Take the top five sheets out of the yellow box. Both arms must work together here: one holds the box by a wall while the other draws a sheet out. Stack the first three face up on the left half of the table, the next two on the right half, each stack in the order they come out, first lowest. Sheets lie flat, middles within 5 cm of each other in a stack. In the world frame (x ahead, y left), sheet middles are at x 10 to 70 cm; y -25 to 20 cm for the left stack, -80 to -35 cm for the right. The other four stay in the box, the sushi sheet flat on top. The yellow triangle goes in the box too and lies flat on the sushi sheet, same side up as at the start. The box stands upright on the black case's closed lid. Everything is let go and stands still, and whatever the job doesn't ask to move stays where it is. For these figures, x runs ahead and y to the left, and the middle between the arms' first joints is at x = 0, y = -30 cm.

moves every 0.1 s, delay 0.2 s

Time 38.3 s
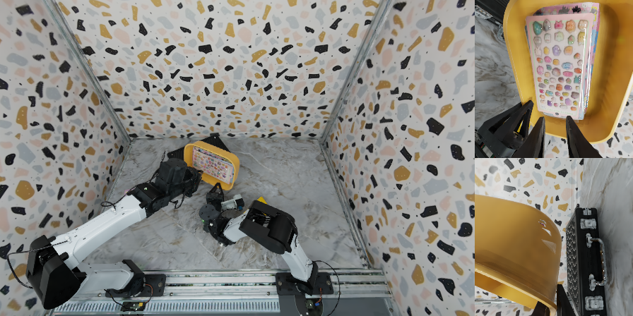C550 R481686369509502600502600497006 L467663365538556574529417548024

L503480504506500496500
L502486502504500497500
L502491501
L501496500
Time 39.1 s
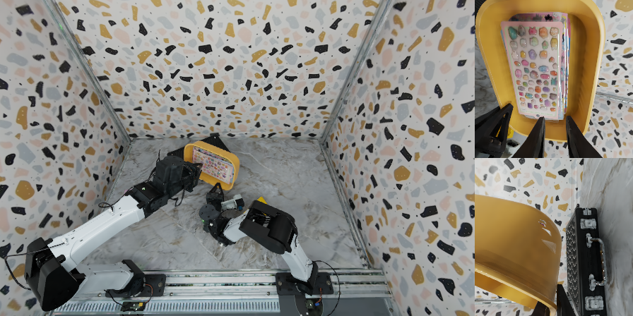C550 R481686369509502600502600497006 L468655368538546580522411541024

L501502499
L500503500
L500503500
L500503500
L500503499
L500503500
L504505508
L508508517
L513510524
L514512529
L513509530
L512505531
L511503529
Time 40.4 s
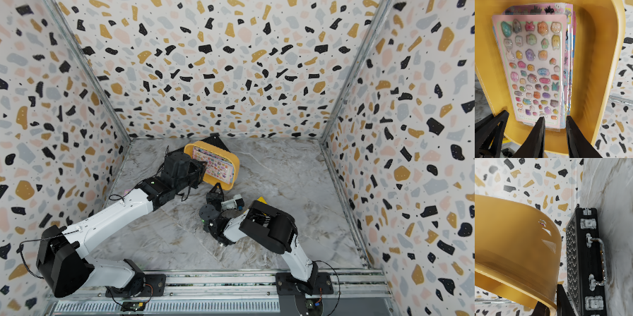C550 R481686369509502600502600497006 L472659374538549579523413543024

L510504527
L507504522
L506503518
L504502515
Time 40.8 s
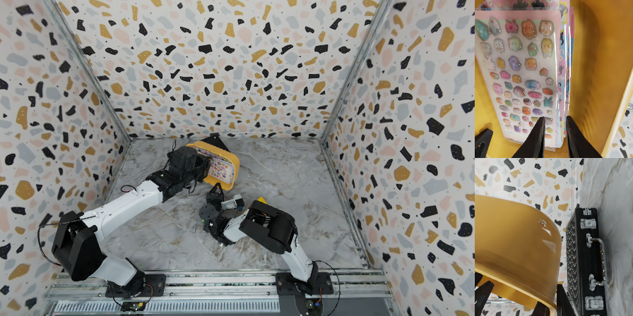C550 R481686369509502600502600497006 L475661382538548579522413543024

L504502515
L503503513
L502503511
L500506507
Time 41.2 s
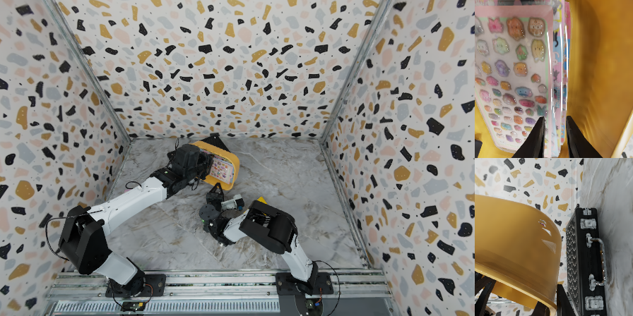C550 R481686369509502600502600497006 L477661385539548579522412542024

L498508505
L497512503
L496516501
L495520499
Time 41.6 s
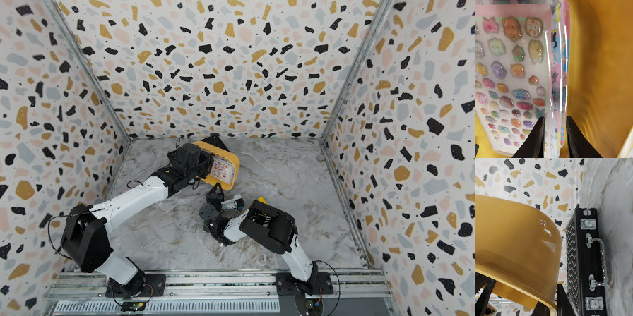C550 R481686369509502600502600497006 L477661386539547579522412542024

R499500499 L494520498
R498500499 L494518497
R498499498 L494516497
R497499499 L494512497
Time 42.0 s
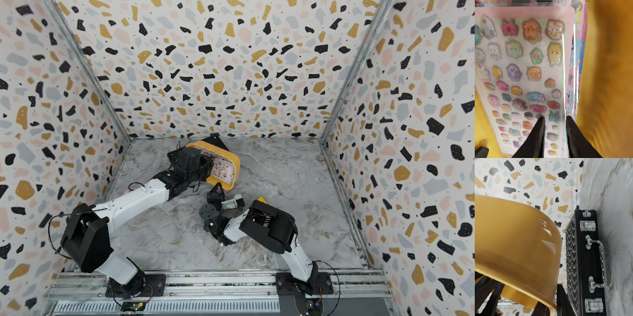C550 R482687369510503599502600497006 L477666385539548579522412542024

R497498499 L493512495
R498498499 L493512495
R498498499 L493512495
R499498500 L492512493
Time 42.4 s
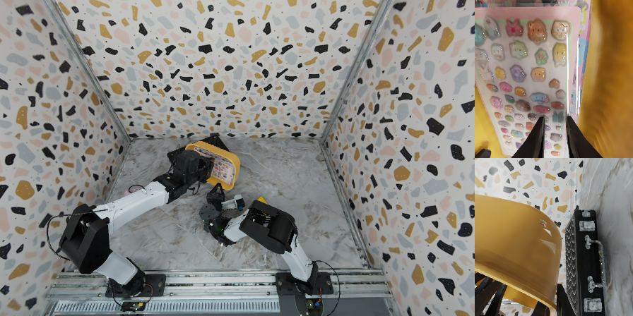C550 R482687369510503600502600497006 L477666385540545580521411540024

L491511491
L489511487
R501498502 L488510484498500502500
R501498502 L488511483497500502500
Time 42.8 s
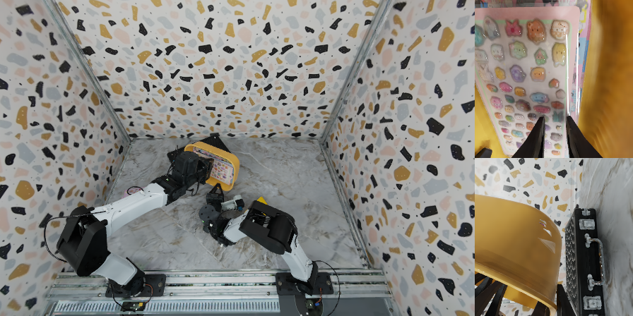C550 R481687369509503600502600497006 L476666383540544580520410540024

R501498502 L489511483497500502500
R501498501 L489513482497500502500
R501499501 L489514481497500502500
L489516481497500503500
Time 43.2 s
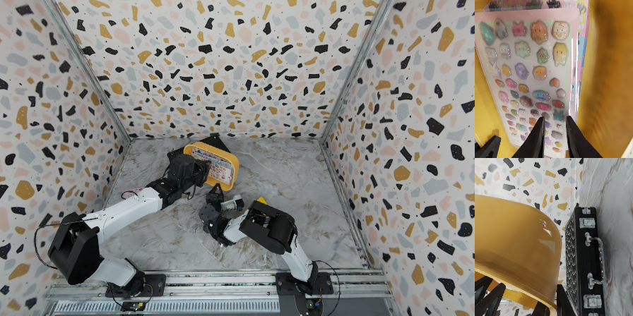C550 R481687369508503600502600497006 L473665379540544581520410539024

L489517482496499503500
L489519483496499503500
L489520483496499503500
L491520487496499503500
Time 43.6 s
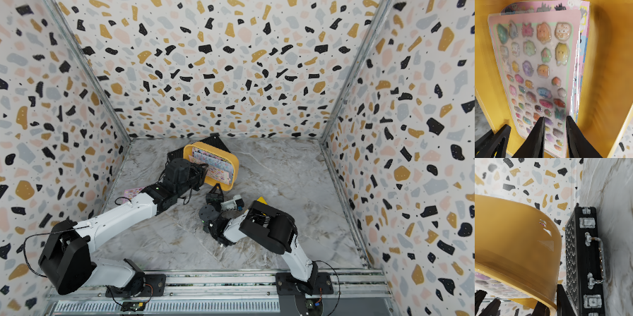C550 R481687369508503600502600497006 L471665376540543581520410538024

L493519491496499503500
L495516495496499503505
L496514496496499503505
L497511498496499503516
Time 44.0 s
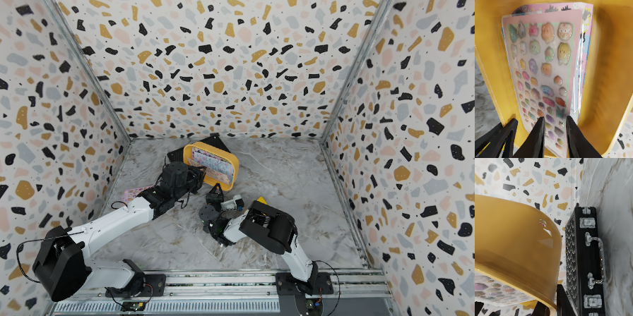C550 R481687369508503600502600497006 L470666373540543581520410538025

L497508499497499502513
L498503501497499502520
L499498502498499501513
L500497503499499501513
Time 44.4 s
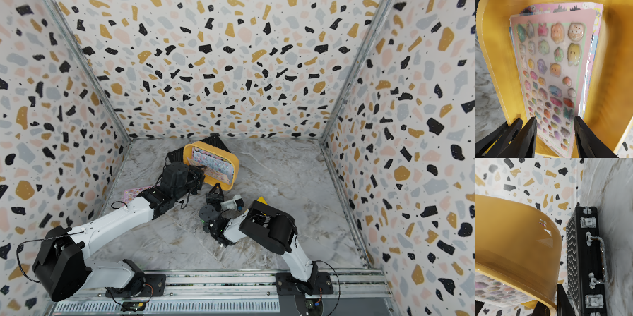C550 R481686369508502600501600498006 L469667372540545580521411540044

L500500502499499501506
L500504502
L499505502
L499507502493499504500
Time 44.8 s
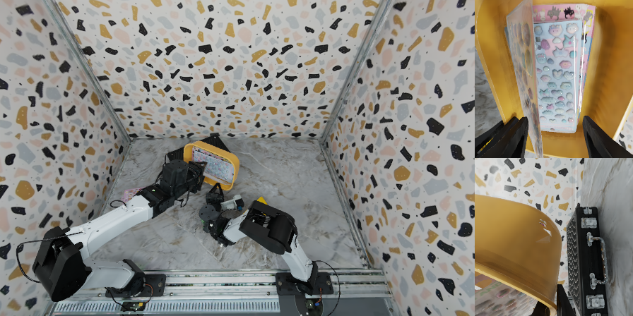C550 R481686369508502600501600498006 L470664372540545580521411540060

L499509501487499507500
L499511500483499509492
L498517497480499510492
L496524493478500511491
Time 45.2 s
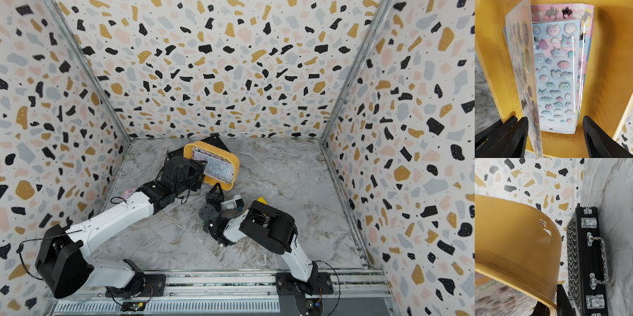C550 R481686369508502600501600498006 L470663373539549578523413543060

L495528492476500512495
L493528491476500512492
L492526491476499512495
L491526490476499512493
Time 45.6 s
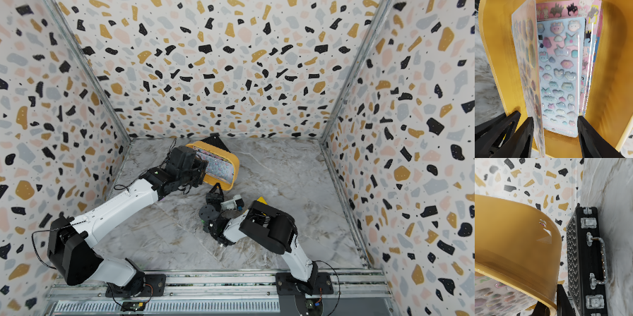C550 R481686369508502600501600498006 L471663374534564569530423557047

L490525490475499512495
L490524490480499510500
L489522490486499508500
L490520489490499506500
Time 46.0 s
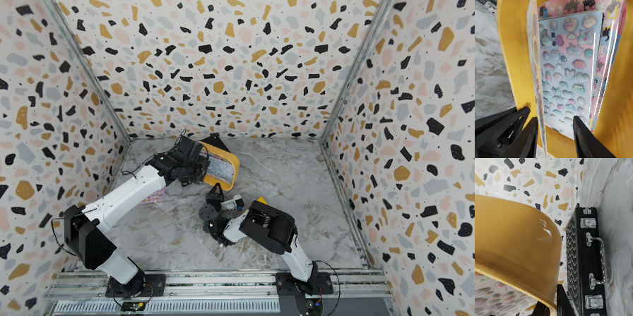C550 R481686369508502600502600497006 L471665373528577558535436568039

L492516493493499504500
L494513496495499502500
L495511498496499502500
L496510499496499502500
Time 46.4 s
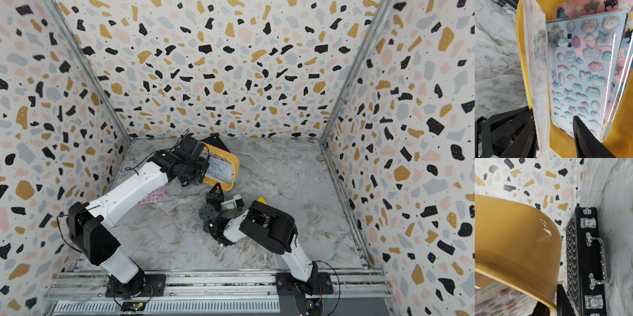C550 R481686369508502600502600497006 L470667371524583550539444573039

L497510499497499502500
L498508499
L499503500
hold
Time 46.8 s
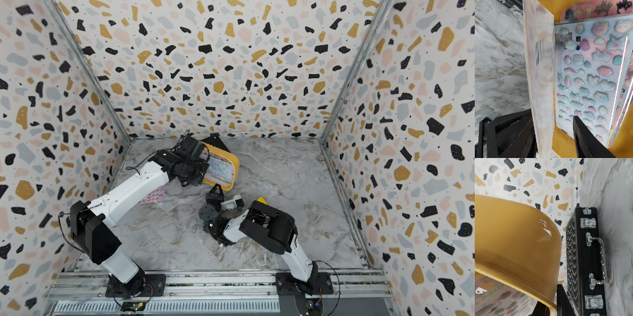C550 R481686369508502600502600497006 L469669371523585548539447575039

hold
hold
hold
hold
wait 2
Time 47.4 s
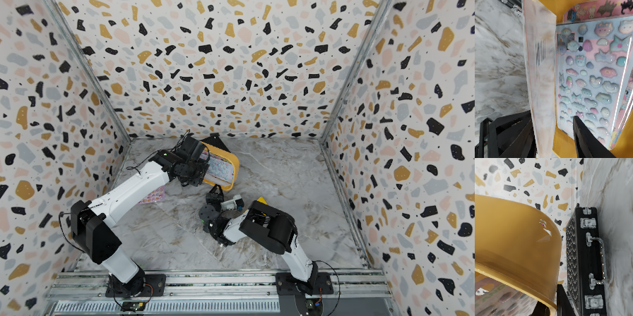C550 R481686369508502600502600497006 L469670371523585548539447576039

L500500500500500500461
L500500500500500500461
L500500500500500500483
hold
hold
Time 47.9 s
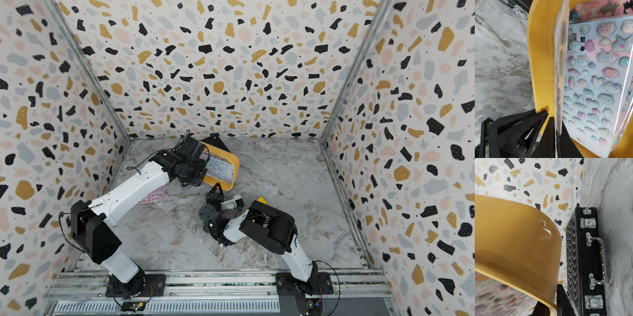C550 R481686369508502600502600497006 L469670371522585547539448576004

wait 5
L497488495
L495478488
L492468483
L490458478
L483455475503502501497
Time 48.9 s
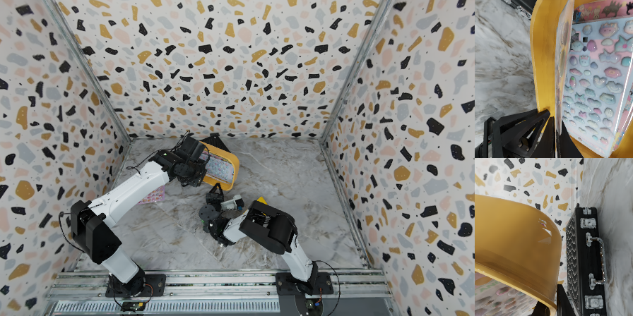C550 R481686369508502600502600497006 L468670370522586546539449576004

L477457472505505504497
L465466472507511511497
L455474474510516517497
L448484479513523526497
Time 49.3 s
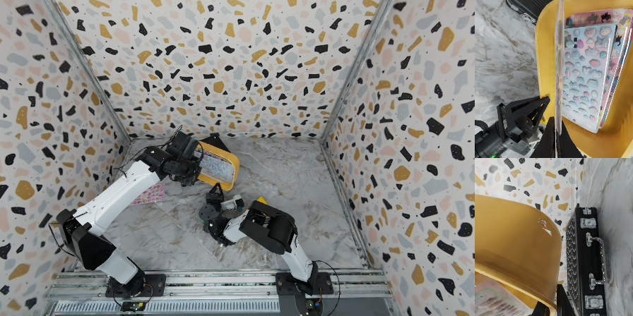C550 R481686369508502600502600497006 L464660365522585548541448575004

L444495481515528532497
L447504487518534538497
L449507492520538541497
L452506499523541543497
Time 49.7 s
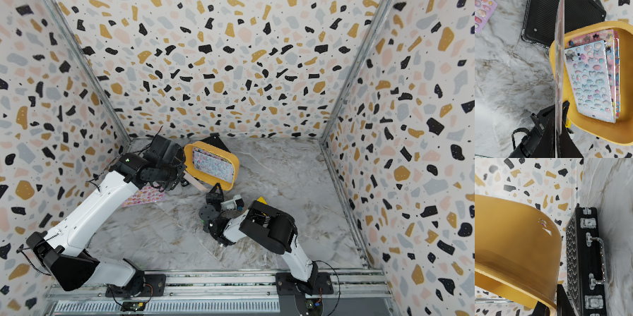C550 R481686369508502600502600497006 L451655359516583553560449562004

L455503504526543543497
L457504509526543544497
L459504512526543545497
L462508517522542548497
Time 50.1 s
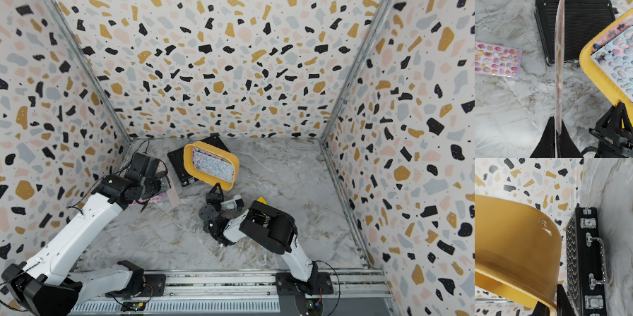C550 R481686369508502600502600497006 L431665355505578562594475524004

L464511519518540551497
L466515523516538553497
L466517525516537554497
L465517526516536555497
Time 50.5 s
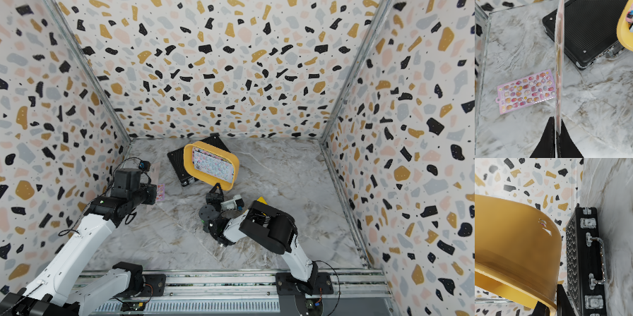C550 R481686369508502600502600497006 L415675356496570571598518488004

L465513528517537556497
L466509531519537556497
L466509533519537556497
L474507532519534551497
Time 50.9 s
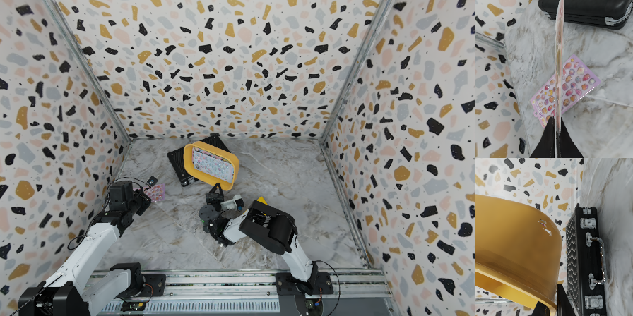C550 R481686369508502600502600497006 L401690359486564576570561462004

L481501531519532546497
L492493529520525534497
L498489526519518524497
L503489521517513516497
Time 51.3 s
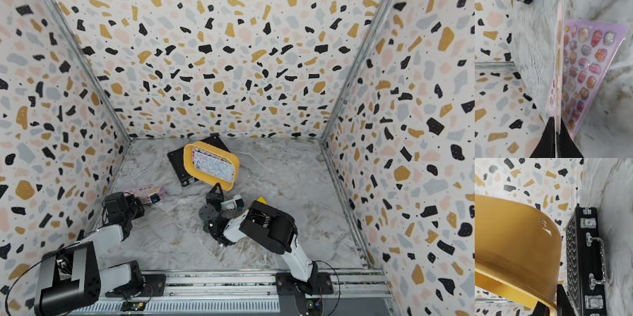C550 R481686369508502600502600497006 L390705363485556582527582449004

L504493517515509511497
L503494513512507507497
L503495510510505505497
L504497507507504502497
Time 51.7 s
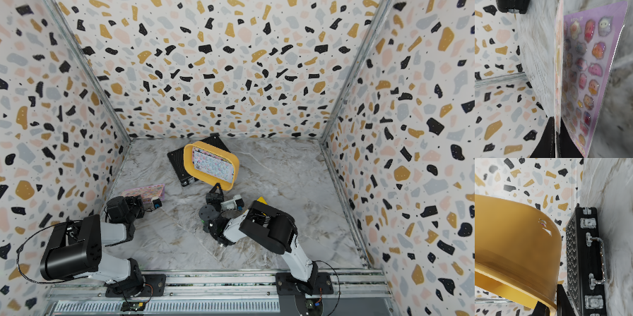C550 R481686369508502600502600497006 L390709367486547587509588454004

L504500505506504501497
L505504504505503501497
L505507503503503500497
L505506501502503500497
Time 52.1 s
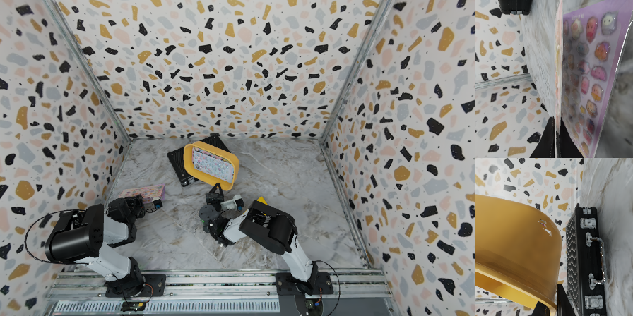C550 R481686369508502600502600497006 L389710369486541590506591459004

L505505500500503500497
L506504498499503499497
L506504498499503499497
L506504498499503499497
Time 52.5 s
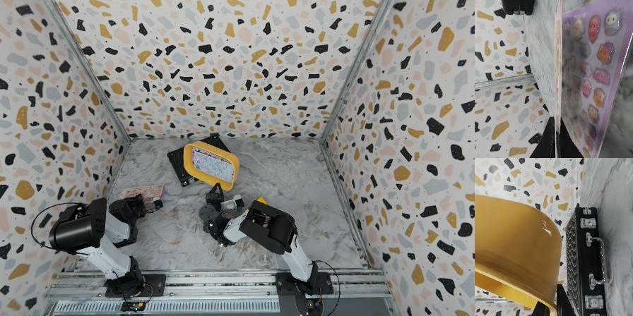C550 R481686369508502600502600497006 L389711369486538591505592462004

L506504498498503499497
L505504499498503499497
L504504499
L504504499
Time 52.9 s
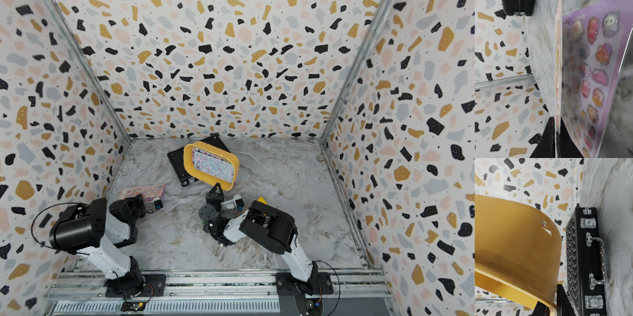C550 R481686369508502600502600497006 L389711369487538592505592462004

L503504499
L503504499
L502503499
L502503499
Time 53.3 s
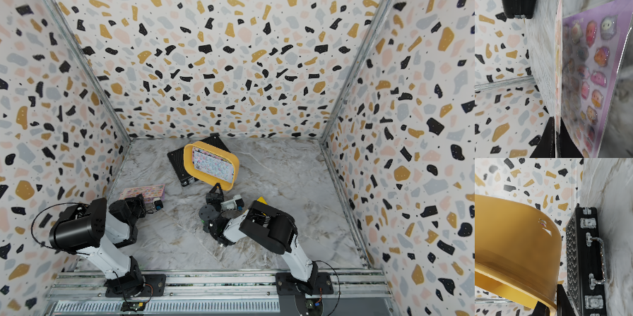C550 R481686369508502600502600497006 L390711369488538592505592462004

L502503499
L501504499
L501504499
L501503499
L501503499
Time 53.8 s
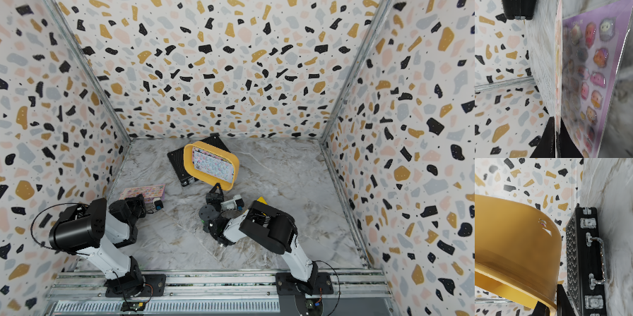C550 R481686369508502600502600497006 L390711369489538592505592462004

L501503499
L500503499
L500503499
L500503499
L500502499
L500502499
L500502499
L500502499
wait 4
L500502499
L501502495495500499522
L502503490490500499522
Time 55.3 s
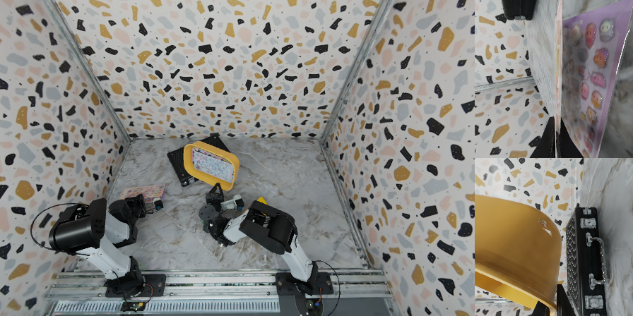C550 R481686369508502600502600497006 L390711369489538592505592462004

L501500487487499499516
L498491489489499500500
L497491491488498500500
L495491492488498501500
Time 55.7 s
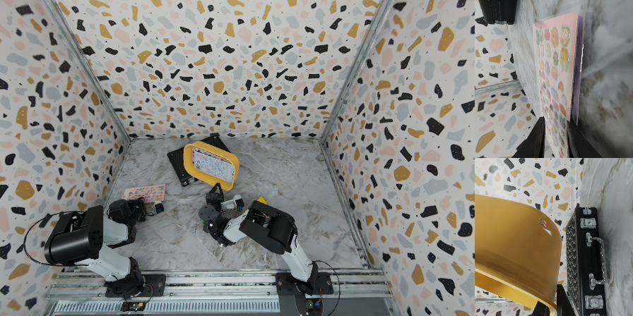C550 R481686369508502600502600497006 L392715365492550586507587451024

L494481494491496500500
L493476493493495499500
L492461495498491495500
L491446499503487492500
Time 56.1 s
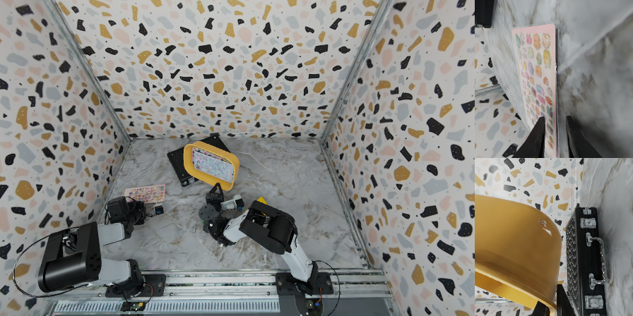C550 R481686369508502600502600497006 L394716360495565576510576436024

L496434502507482486500
L503430504508478480500
L517430505507472471500
L529430506507467464500
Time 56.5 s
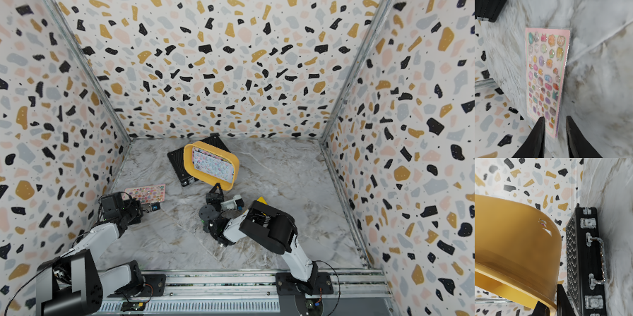C550 R481686369508502600502600497006 L395705355497572570524568431024

L535428507507461459500
L534426507507457456500
L533425509507454455500
L533424510508453454500
